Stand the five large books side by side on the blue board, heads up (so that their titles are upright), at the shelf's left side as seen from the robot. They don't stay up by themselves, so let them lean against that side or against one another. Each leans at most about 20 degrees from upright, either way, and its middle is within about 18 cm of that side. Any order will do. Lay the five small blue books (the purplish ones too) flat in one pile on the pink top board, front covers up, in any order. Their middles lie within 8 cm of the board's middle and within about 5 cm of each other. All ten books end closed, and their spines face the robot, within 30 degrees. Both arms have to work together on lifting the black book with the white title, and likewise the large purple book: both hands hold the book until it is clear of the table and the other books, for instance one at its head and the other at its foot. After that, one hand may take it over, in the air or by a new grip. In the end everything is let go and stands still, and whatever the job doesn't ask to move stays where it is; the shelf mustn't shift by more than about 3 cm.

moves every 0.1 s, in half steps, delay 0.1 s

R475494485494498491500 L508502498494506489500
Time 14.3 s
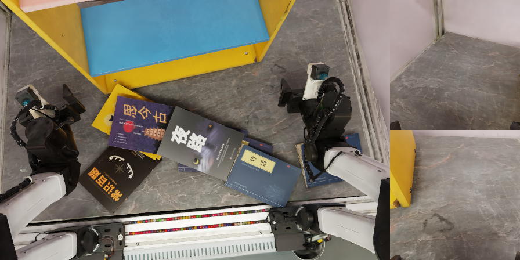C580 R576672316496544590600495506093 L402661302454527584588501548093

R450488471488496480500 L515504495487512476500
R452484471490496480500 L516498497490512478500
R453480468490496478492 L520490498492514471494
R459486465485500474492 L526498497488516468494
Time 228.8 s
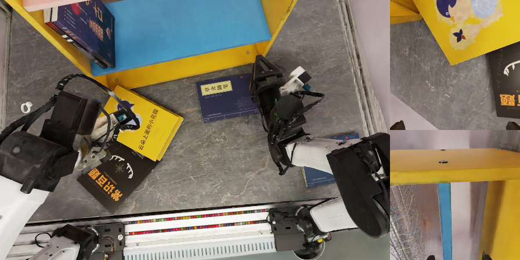C580 R543657324479509597503600491039 L437649272478592532548539421086

R498492500
hold
hold
R498504500
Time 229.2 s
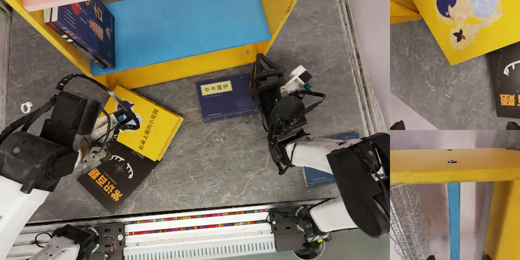C580 R543656324479507597502600493039 L437649272478592532548539421086

R498504500
R498504500
R498504500
R498504500
R498504500
R500504500
R500504500
R505514483493500497500 L527508513498506500500
R507522464489498496500 L552518527494510499500
R510530449485498497500 L573526541492514500500
R509516462489500498500 L558518538496508499500
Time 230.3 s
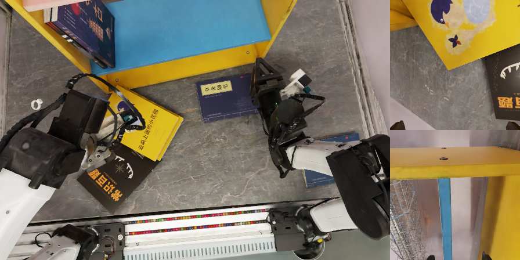C580 R543659320478511597503599489039 L442651274479593530543536418086

R506496460496498499500 L560516537499508496500
R507484454 L566514536499508494500
R509476443500498498500 L584522543497510494500
R508480460 L566520534497508494500
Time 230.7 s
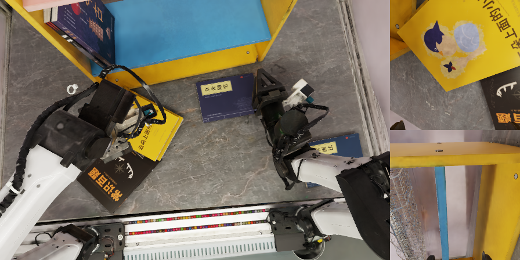C580 R544658313475512596503599489039 L450654279480593530539535415086

R508482460502500498500 L565522530497506494500
R508486456501500496500 L569520531499506494500
R507478444503498495500 L585524539499510494500
R508478460 L569522529497508496500
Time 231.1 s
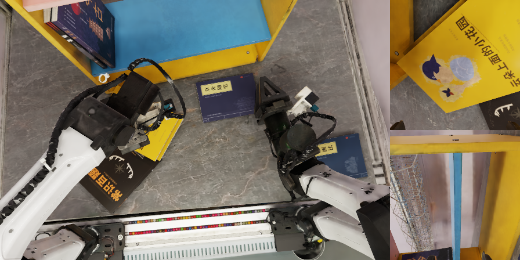C580 R543651305472507596501600493039 L462658284483594529534533412086

R509490464503502495500 L567524528497506496500
R509506464499500494500 L569522529497506494500
R508512456497500494500 L582528535497510494500
R508504468 L564526526497508494500
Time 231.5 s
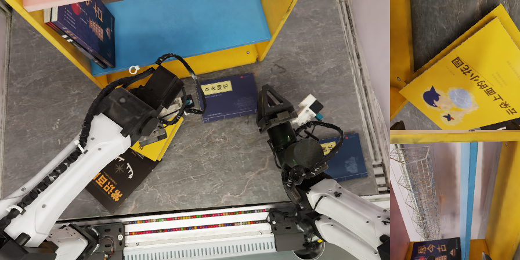C580 R543648298470503595500600497039 L472661289485594529530532410086

R505524475493502493500 L566526526497508496500
R504554481484502491500 L568526527497508496500
R504572477480502490500 L582528535499510496500
R504586481474502491500 L577534528497510496500
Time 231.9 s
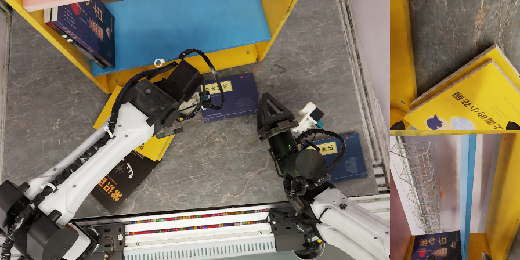C580 R543651294468506594502600494039 L483664294488595530526532409086

R506594487470504492500 L568532524495508497500
R507580493475506495500 L550524519495506497500
R509578492475506497500 L544520516495506497500
R511570494477508498500 L536522509496506499500
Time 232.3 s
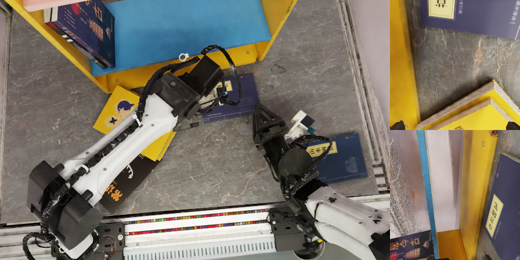C580 R542666291468523592507597478039 L491667298491595531523532408086

R511550496484508499500 L529520504496506499500
R511544496485508499500 L527520501494506501500
R511538496488508500500 L522518500494506501500
R513542495485508499500 L523516504496506499500
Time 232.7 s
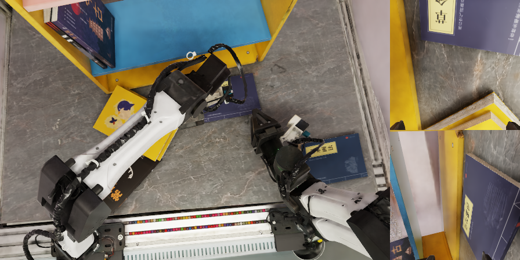C580 R543673291470532590508595469039 L494668300491595531522532408086

R513536495487508498500 L518518499494506501500
R508526500494506499500 L514518497494506501500
R507524503498506498500 L511516496494504501500
R505522505 L509514494494504501500
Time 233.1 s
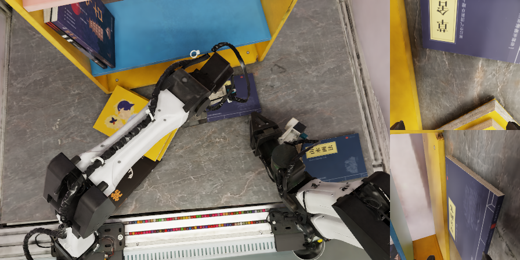C580 R543680290471539588510592462039 L496669300492595531521532408086

R502512508504504501500 L509514494494504501500
R500502512507504503500 L509514494494504501500
R499500515507506503500 L507512495
R497496517507506503500 L503508495
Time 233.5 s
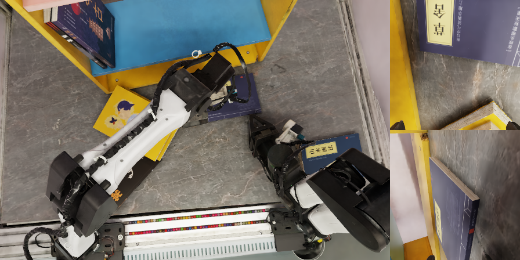C580 R543684289472540587511591461039 L497670300492595530520531407086

R499494516507506503500
R501492514505506503500
R502492512505506503500
R504494511504506501500
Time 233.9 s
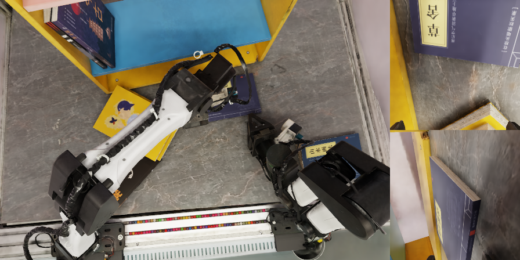C580 R542684290471539588509592462039 L497671300492596528520529406086

R504494509
R504496509
R503496507
R503498506
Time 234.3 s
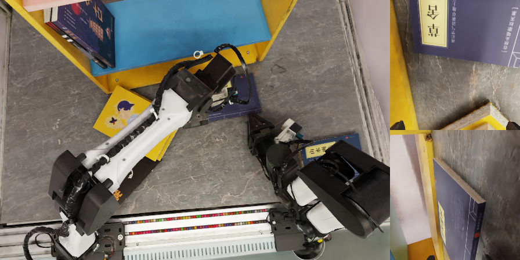C580 R543683291473537589508593464039 L497671300492596528520529406086

hold
hold
hold
hold
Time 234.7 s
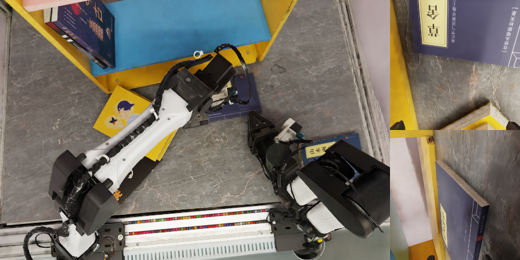C580 R543683291474537589508593464039 L497671300492596528520529406086

R495504505
R492506510
R485508517
R480506522
R476504525
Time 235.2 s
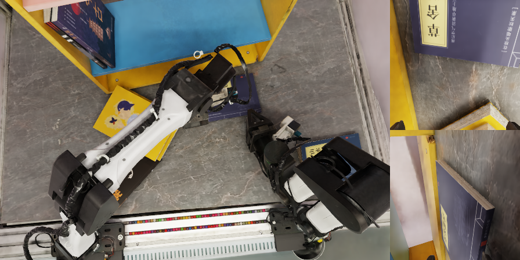C580 R541683294474536589507593465039 L497671300492596528520529406086

R476508525
R486516513493498495500
R489520508491498496500
R493522505491498494500
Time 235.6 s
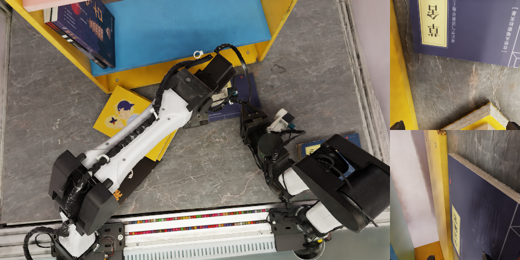C580 R537682299473534590506594467039 L497671300492596528520529406086

R489520508493498495500
R489518506493498495500
R491518506493498495500
R491516506493498495500
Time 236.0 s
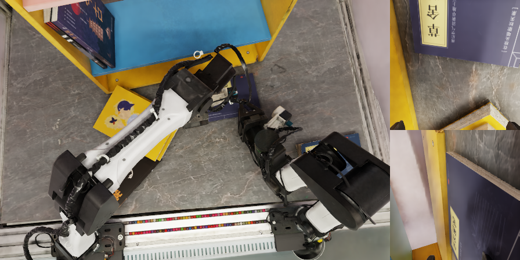C580 R536682301473535590507594466039 L497671300492596528520529406086

R489514508493498497500
R493514503493498497500
R496516499493498497500
R499516494493498495500
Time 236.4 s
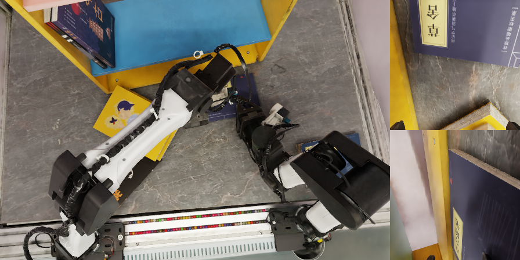C580 R534682303473535590506594466039 L497671300492596528520529406086

R499516494495498495500
R499514494495498497500
R499512496
R499508496
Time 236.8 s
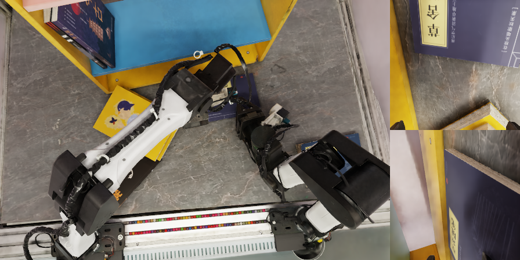C580 R534683302473536589507593465039 L497671300492596528520529406086

R499508496
R499508496
R499508496
R499508496
R499508496
R500508498
R500508498
R499506496
R499506496
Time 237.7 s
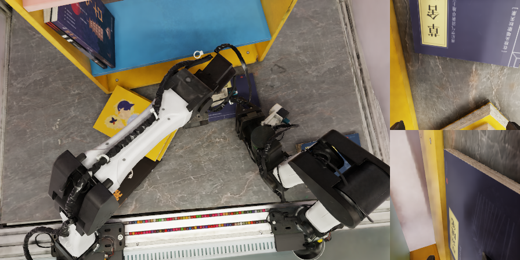C580 R534683302473536589507593465039 L497671300492596528520529406086

R499506496
R503502493
R506498491
R521498471
R532498457
R533498459
R534498465500502498505
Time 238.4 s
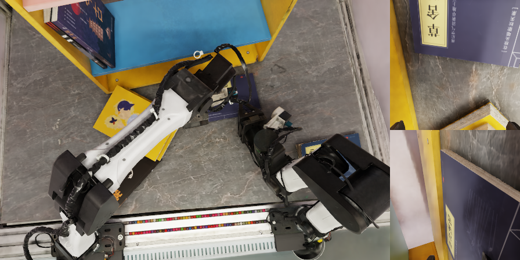C580 R537683298472537589508593463039 L497671300492596528520529406086

R533498469500502500505
R534498467
R535502469
R525492481
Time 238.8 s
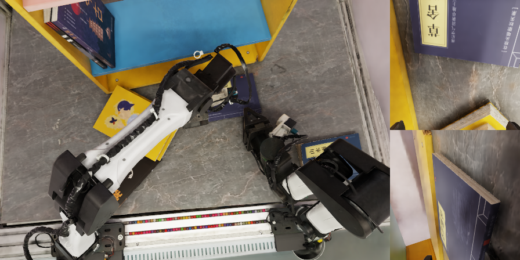C580 R540685293472540588509592462043 L497671300492596528520529406086

R518490488
R519496492
R517498495504504501500
R515502495
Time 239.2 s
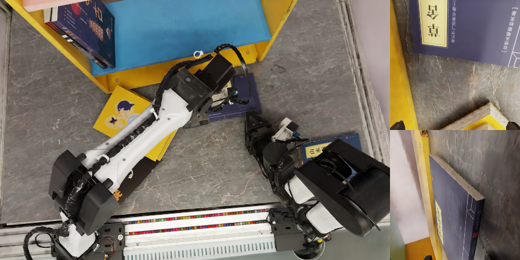C580 R541685291471538588508592463043 L497671300492596528520529406086

R516506497
R516508497
R516512497
R517512495
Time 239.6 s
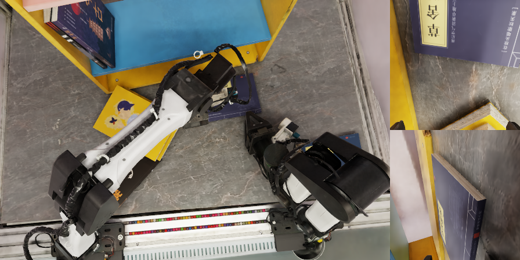C580 R541685292471536589507593465043 L497671300492596528520529406086

R517512495
R517512495497504494500
R517512495495504495500
R517512495495504495500
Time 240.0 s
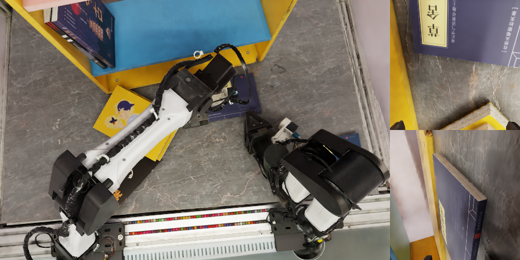C580 R541685292471535589507594465043 L497671300492596528520529406086

R517512493495504495500
R517512493495504495500
R517512493495504495500
R513512495497502494500
R511512496497502494500
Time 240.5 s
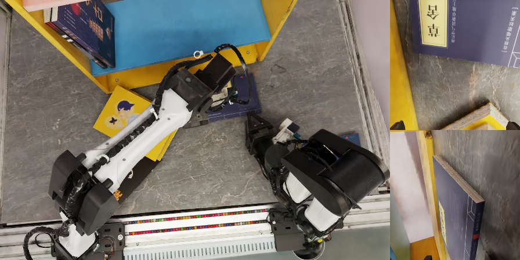C580 R541685291471535589507594465043 L497671300492596528520529406086

R509512496
R509512496
R509510496
R509512496
R507510497
R508510498
R508510498
R508510498
R508510498
R507510497
R508510498
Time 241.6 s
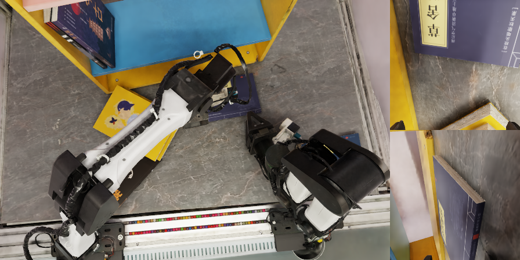C580 R541685291471535589507594465043 L497671300492596528520529406086

R508510498
R508508498
R508510498
R508510498
R506508499
R504506501
R503502504
R498502509
R492502514
R486502523
R477500531
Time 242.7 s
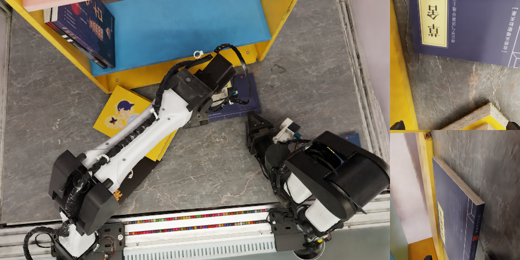C580 R542685292473536589508593465043 L497671300492596528520529406086

R470500534
R466500533
R470502522
R467500519496494503500
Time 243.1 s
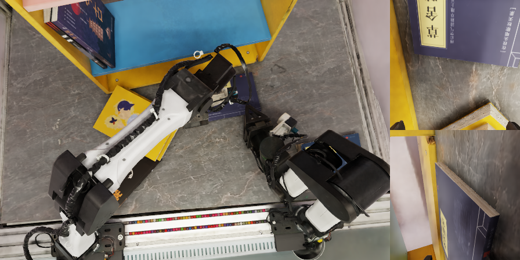C580 R540685297476536590508593465043 L497671300492596528520529406086

R467500517497494505500
R463500519497492505500
R466500515497492505500
R466500513499492504500
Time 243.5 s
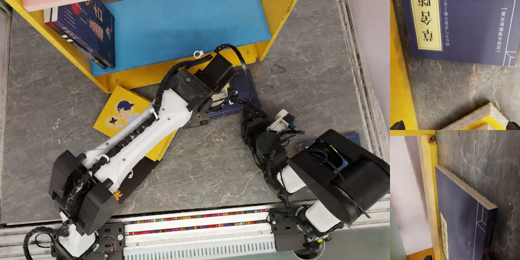C580 R539685299477536590508593465043 L497671300492596528520529406086

R464500513499492504500
R462500515499492504500
R464502513497492505500
R467502506497490505500
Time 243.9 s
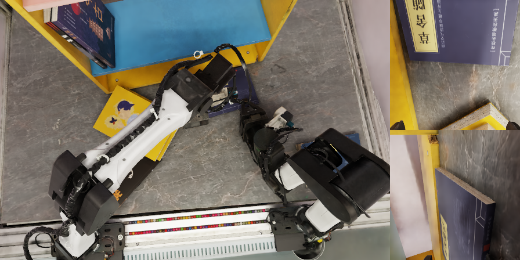C580 R538685302478537590509593465043 L497671300492596528520529406086

R470502502497490505500
R470502502497490507500
R470500502499490506500
R470500502499490506500
R470502502497490507500
R469502500497490505500
R469502500497490505500
R470500502497490507500
R470500502497490507500
R470500502497490507500
R470500502499490506500
R469500500497490507500
R485500495497490507500
R500498488497490505500
R514490477497490507500
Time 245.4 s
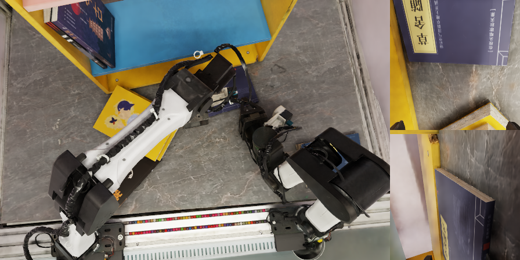C580 R538685302477537590508593464043 L497671300492596528520529406086

R526486464499490504500
R528480468499492504500 L524516497
R524476477501492504500 L548530495
R517472484503490506500 L567542489
